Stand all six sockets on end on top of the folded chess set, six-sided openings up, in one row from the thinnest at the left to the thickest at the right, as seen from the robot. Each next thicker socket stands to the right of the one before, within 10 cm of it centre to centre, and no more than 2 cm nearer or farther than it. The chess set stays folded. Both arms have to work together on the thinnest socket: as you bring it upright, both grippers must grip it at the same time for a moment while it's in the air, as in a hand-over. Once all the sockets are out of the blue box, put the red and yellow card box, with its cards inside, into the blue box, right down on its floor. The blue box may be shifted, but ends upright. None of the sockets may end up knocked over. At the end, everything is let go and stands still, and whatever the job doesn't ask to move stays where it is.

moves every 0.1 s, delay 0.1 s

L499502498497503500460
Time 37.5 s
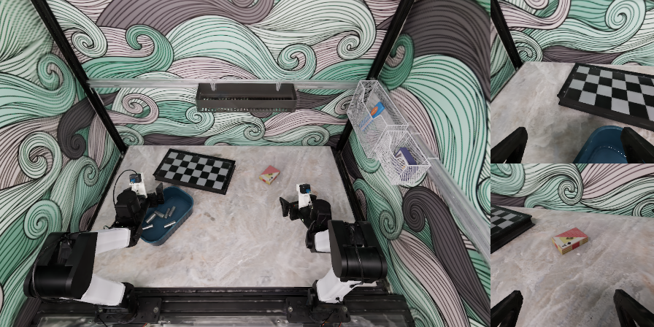C550 R550705379467531589594509532093 L409695381491527596600502509093

L498505496495506500460
L497508492490511501463
L495507490488515502482
L498506489487519502491
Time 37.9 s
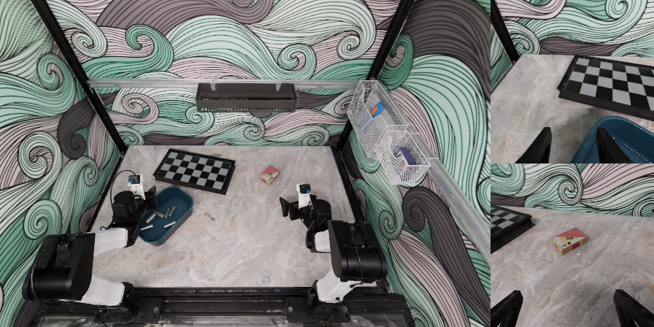C550 R550705379467531589594509532093 L406699379496536593600501503036

L501506490486522501500
L504510488484524501500
L505511486484525501500
L506512484483525501500
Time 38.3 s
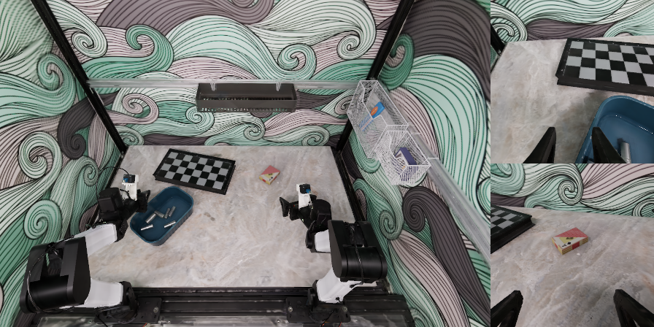C550 R550705379467531589594509532093 L403701376511549587599501487036

L506513483483525501500
L506516482482525500500
L505519480481524499500
L505519478482523499500
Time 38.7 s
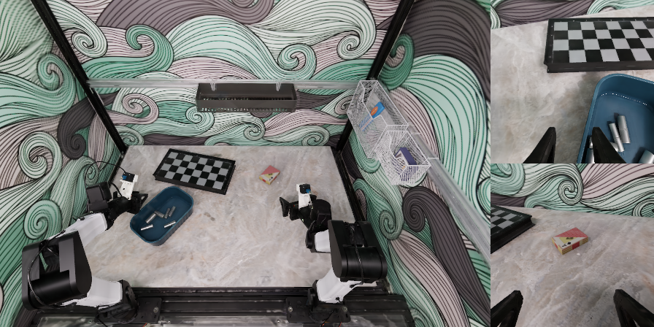C550 R550705379467531589594509532093 L401704373526562574595499468036

L506515479484521498500
L507512481487519498500
L507507485491514498500
L506506486492512498500
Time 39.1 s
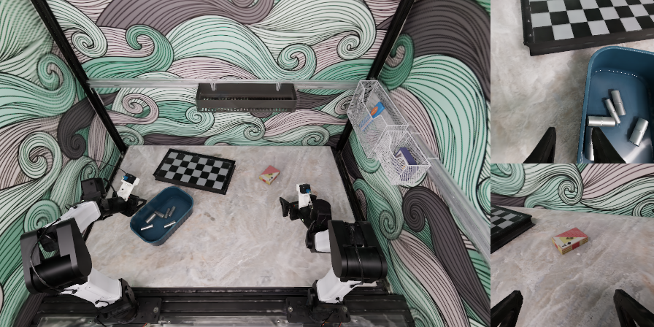C550 R550705379467531589594509532093 L401708370536571560588494454036

L505505487492512497500
L502504489491512497500
L502504489491512497500
L504502489494509497500
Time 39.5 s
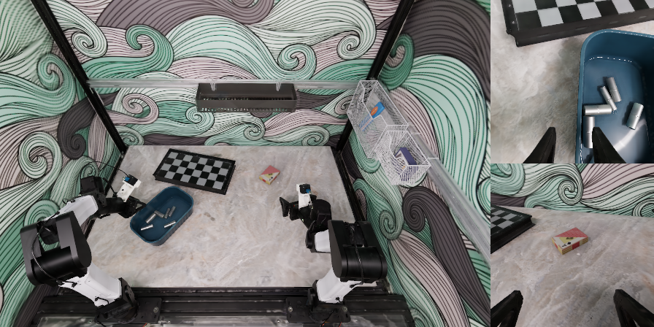C550 R550705379467531589594509532093 L400710368541576551584491446036

L506501490496507496500
L506499492497504496500
L505498496498503496500
L504497498499502496500
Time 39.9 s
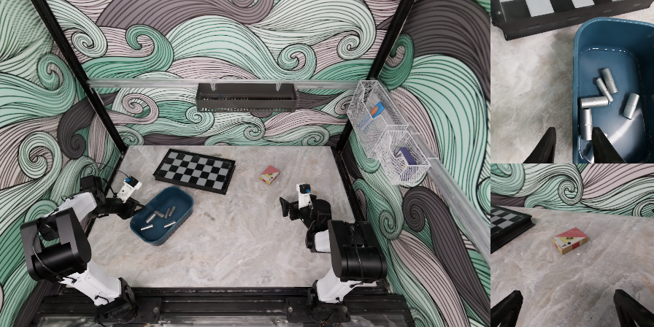C550 R550705379467531589594509532093 L400711366543577547582489444036

L504497499500502496500
L503497499500502497500
L503498499
L502499500
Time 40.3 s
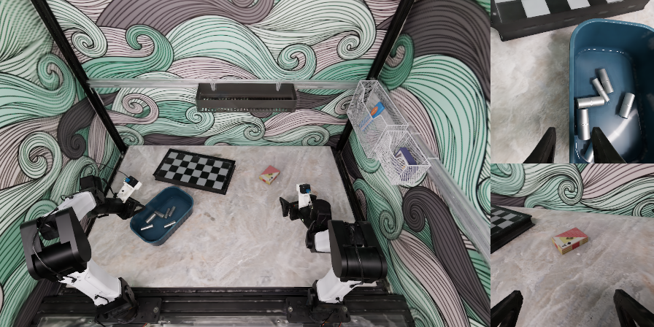C550 R550705379467531589594509532093 L401710365546576546580487442036

hold
hold
hold
hold
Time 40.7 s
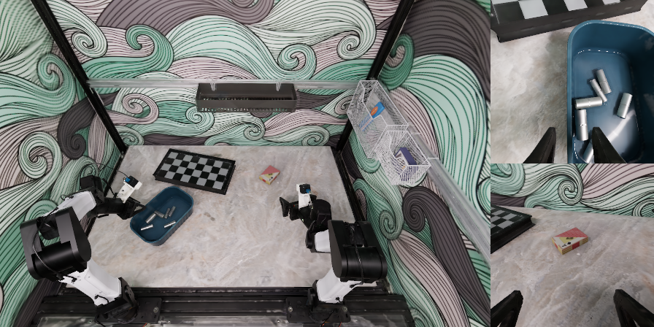C550 R550705379467531589594509532093 L401710365547576546580486442036

L502503505
L504507509
L508512514
L510514517
L510513517
L506509513
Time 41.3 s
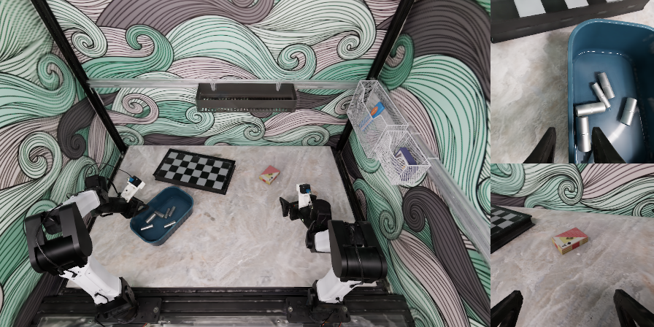C550 R550705379467531589594509532093 L404714369548576545579485441036

L503508510501497502500
L504509508500497502500
L505511507
L505514505
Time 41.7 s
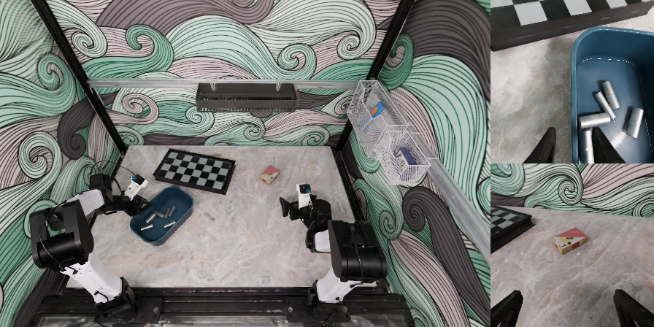C550 R550705379467531589594509532093 L405715372548575546580486441036

L504514504499498502500
L504514503499498502500
L504514502498498502500
L503512501498498503500
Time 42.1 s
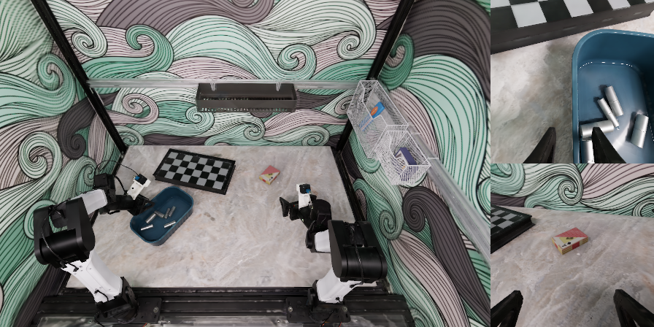C550 R550705379467531589594509532093 L406717373548574547580485441036

L501510499498498503500
L500508498499498503500
L500508498498498503500
L500508497498498503500
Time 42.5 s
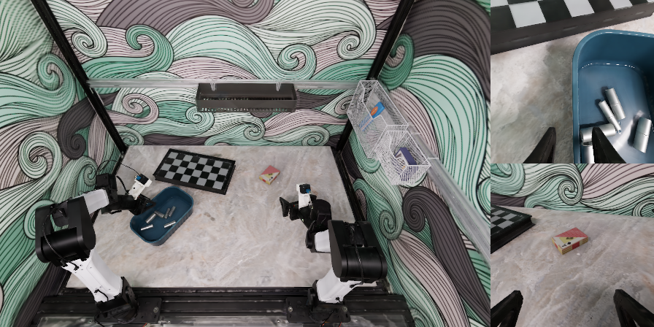C550 R550705379467531589594509532093 L407718374548574547580485441036

L500508498498498503500
L500506498
L500503499
hold
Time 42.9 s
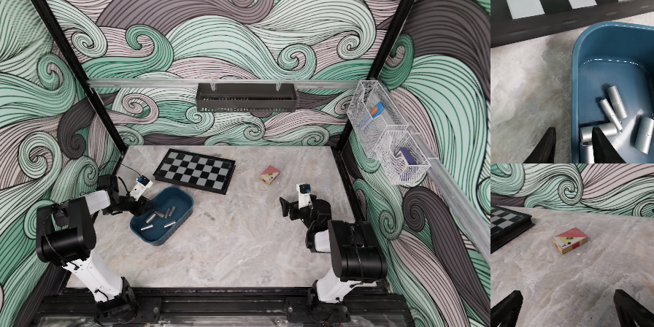C550 R550705379467531589594509532093 L407719373546576546581486443036

hold
hold
hold
R500500500500500500495 L500499500501501499495
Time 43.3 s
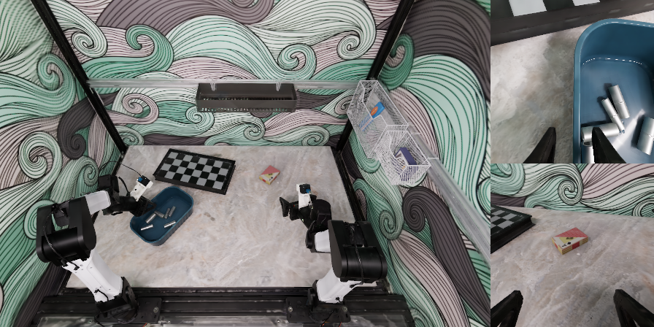C550 R550705379467531589594509532093 L407720373545576546581486443036

R500500500500500500495 L500499500500501499495
R500500500500500500494 L500499500500501499494
R500500500500500500494 L501499500500500499494
R500500500500500500494 L500499500500500499494
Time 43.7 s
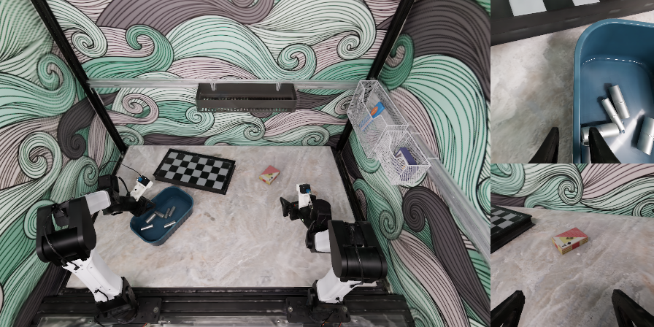C550 R550705379467531589594509532087 L407720373545576546581486443027

R500500500500500500494 L500499500500500499494
R500500500500500500494 L501499500500500499494
R500500500500500500494 L500499500500500499494
R500500500500500500494 L501499500500500499494
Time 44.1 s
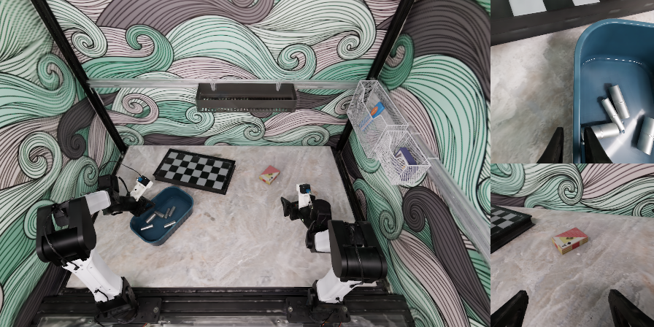C550 R550705379467531589594509532081 L407720373545576546581486443019

R500500500500500500494 L501499500500500499494
R500500500500500500494 L501499500500501499494
R500500500500500500494 L500499500500500500495
R500500500500500500494 L500499500500500500495
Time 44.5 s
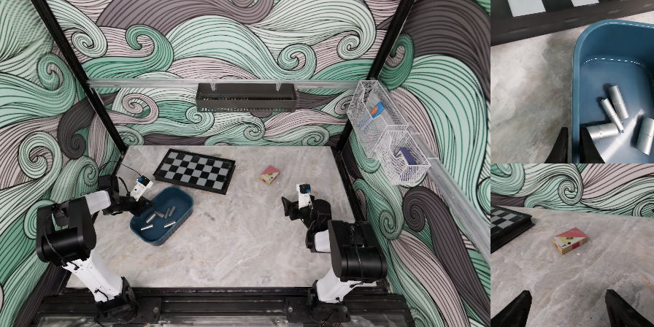C550 R550705379467531589594509532074 L407720373546576546581486443011

R500500500500500500494 L500499501501500500495
R500500500500500500494 L499499501501500500495
R500500500500500500494 L499499501501500501495
R500500500500500500494 L499499501501500501495
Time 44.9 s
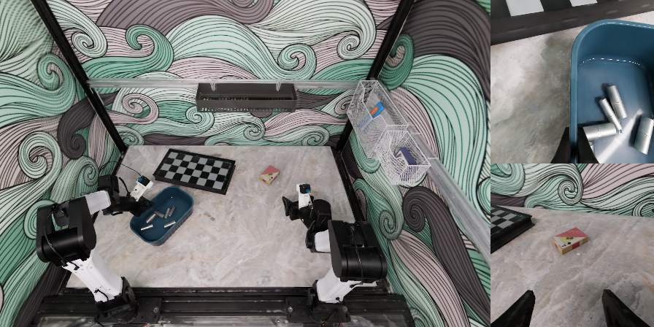C550 R550705379467531589594509532067 L407720373546576546581485443005

R500500500500500500494 L499499501501500501495
R500500500500500500494 L499499501501500501507
R500500500500500500494
R500500500500500500494
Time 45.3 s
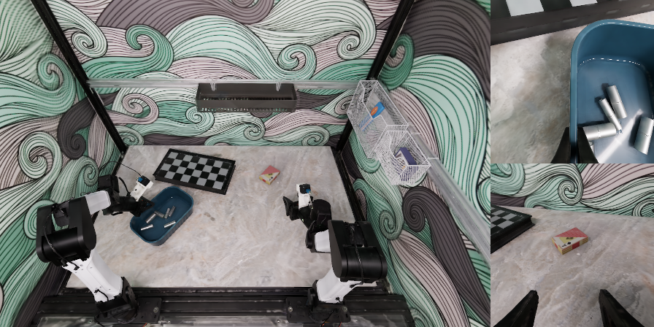C550 R550705379467531589594509532061 L407720373546576546581485443005

R500500500500500500494
R500500500500500500494
R500500500500500500494
R500500500500500500494
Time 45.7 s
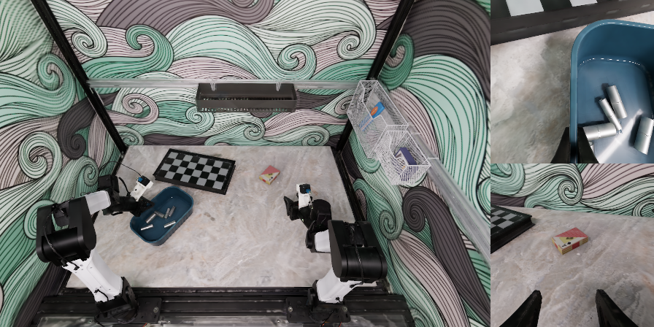C550 R550705379467531589594509532054 L407720373546576546581485443005

R500500500500500500494
R500500500500500500494
R500500500500500500494
R500500500500500500494
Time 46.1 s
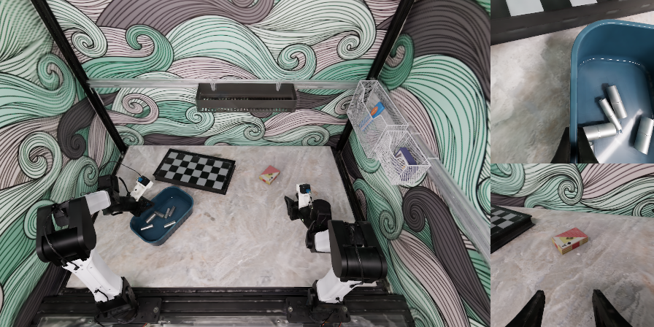C550 R550705379467531589594509532048 L407720373546576546581485443005

R500500500500500500494
R500500500500500500494
R500500500500500500494
R500500500500500500494
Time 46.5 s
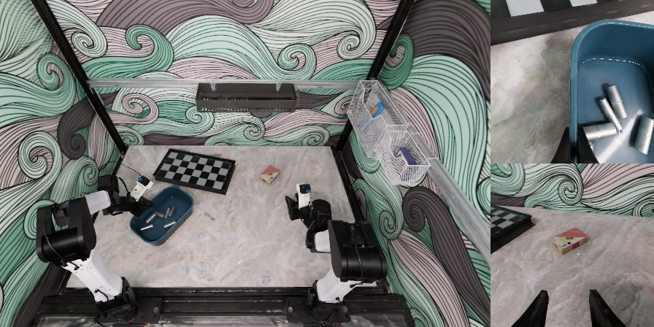C550 R550705379467531589594509532041 L407720373546576546581485443005

R500500500500500500494
R500500500500500500494
R500500500500500500494
R500500500500500500495
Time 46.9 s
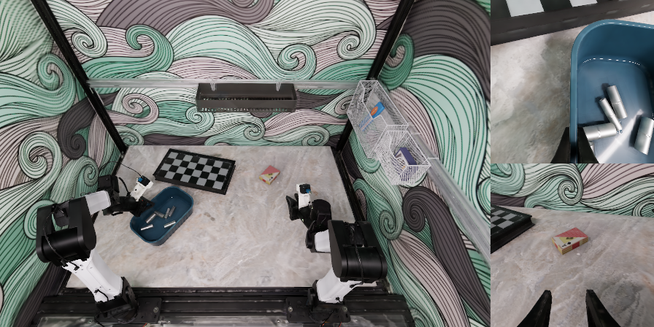C550 R550705379467531589594509532034 L407720373546576546581485443005

hold
hold
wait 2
R497499497498499499500
R495498494496498498500 L501500500
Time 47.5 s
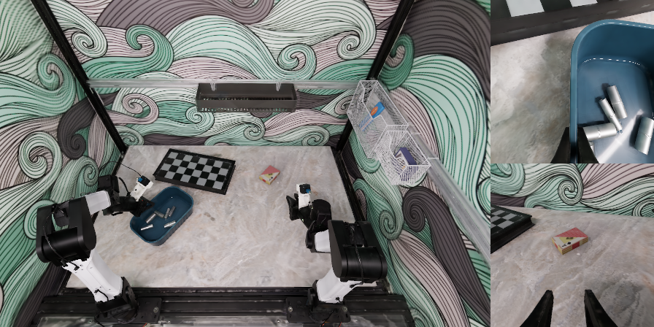C550 R550705379467531589594509532033 L407720373546576546581486443005

R491495490494497496500 L506500499
R486491487493495494500 L511500498
R483492486491494492500 L520500495
R484495486489494491500 L529500493
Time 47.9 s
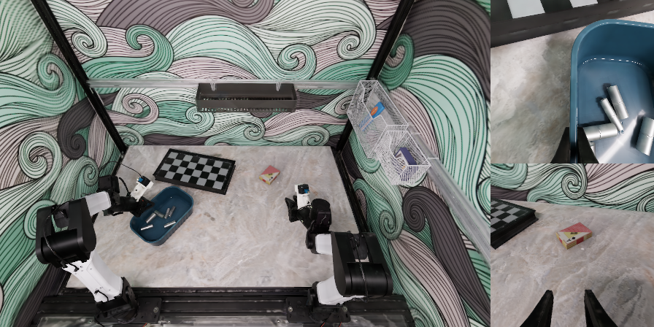C550 R547703375465538586594508534033 L408719373544576548581489443006

R485497485488495491500 L538501490497500497500
R486499484487495491500 L542501489497500496500
R486500482487495491500 L544500489497498496500
R486500483487495491500 L545500488497498496500
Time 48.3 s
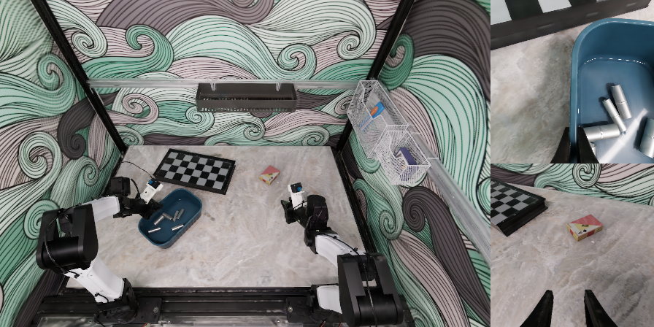C550 R542702371464549579592505539033 L420720370544577547580490441006

R486500482488494491500 L544500489497497496500
R486499482488494491500 L543500490498497496500
R487498482489494491500 L543500490497496496500
R486497482489494491500 L542500491497496497500
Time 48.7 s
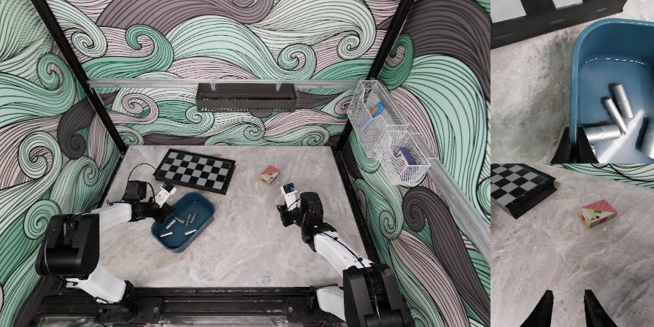C550 R537703365464562570590503544033 L434720366545577546579490440006

R487497482490495491500 L542500491497496497500
R487497482490495492500 L542500491498495497500
R488497482490495492500 L541500491498495497500
R488496483490495492500 L541500491498495497500
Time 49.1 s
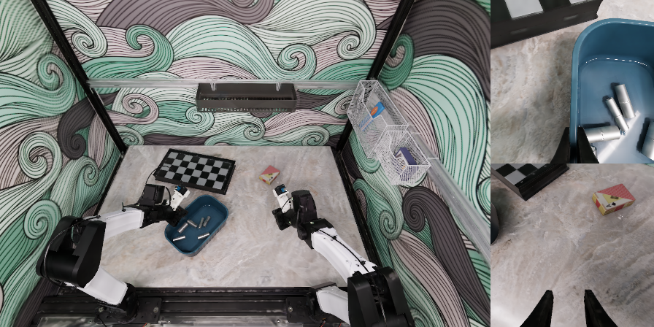C550 R533704360466572561588501548033 L448720363545577546579490439006

R487496483490494492500 L541501491498495497500
R487498483490495492500 L541501492498495497500
R487501482489495492500 L541501492498495497500
R488503481488495492500 L541501493498495497500
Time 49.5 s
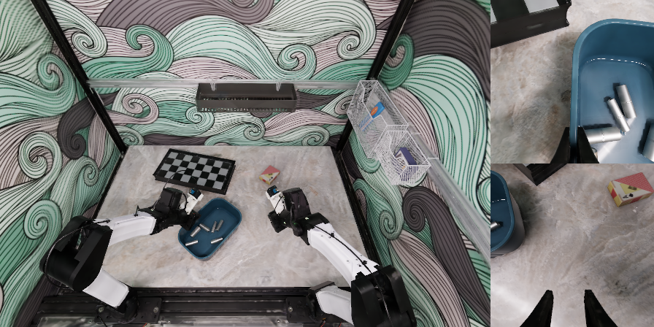C550 R528704355468580552584499554033 L461719359545577546579490439006

R488503481488496492500 L541502495498495497500
R488502482489496492500 L543502496498495498500
R488503481489496492500 L544501497498495498500
R489504482489497493500 L543501497498495498500
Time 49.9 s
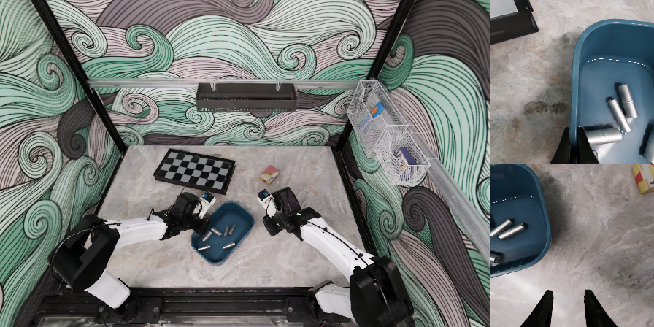C550 R523706350472587540580499560033 L474719356545577545579490439006

R493502487492498495500 L530501500498495498500
R493502488492498495500 L527501501499495498500
R492501488492498495500 L525501502499495498500
R491500489493498496500 L524501502499496498500
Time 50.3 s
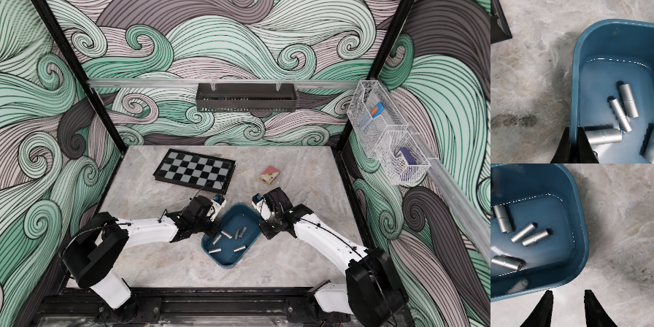C550 R521708346476592532578499562033 L482719354545577546579489440006

R491501488493498496500 L523502501499496498500
R492501488493498496500 L520502501499497498500
R491501489493498496500 L519502502499497498500
R494499492495499497500 L515502502499497498500
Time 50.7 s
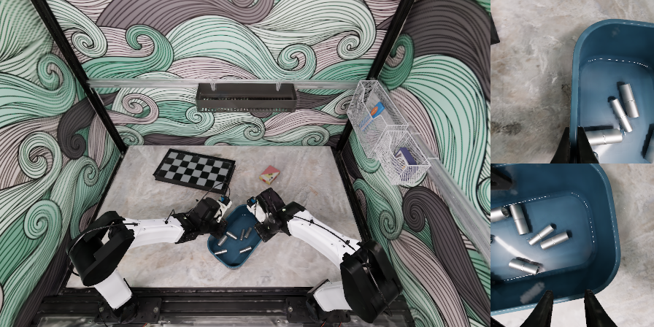C550 R518710342479595525576500565033 L487719353545577546580489441006

R495498493496499497500 L512502503499497498500
R495498493496499497500 L511502503499498499500
R494498492495499497500 L511502503
R494499492495499497500 L511502503
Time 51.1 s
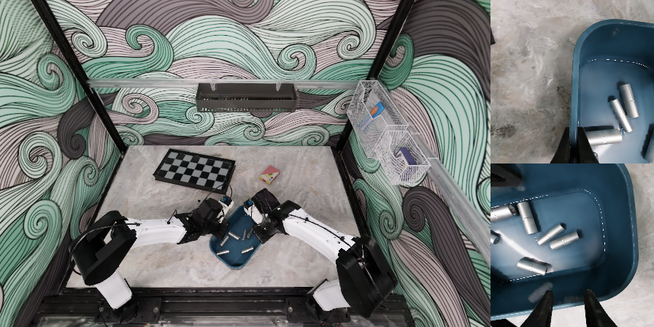C550 R517711341481596521575500566033 L488719353545577546580489441006

R495499492495499497500 L510502503
R496498494496499498500 L509502503
R497497496 L508502503
R498495497 L508502503
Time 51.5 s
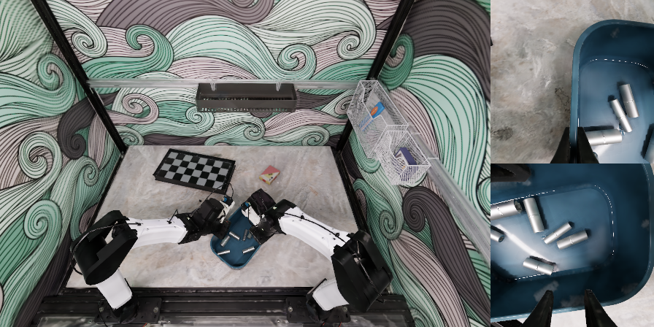C550 R516712339483597518575501567033 L489719353545577546580489441006

R498495497 L508502503
R498495498 L506502502
R498495498 L502502501
R498496498
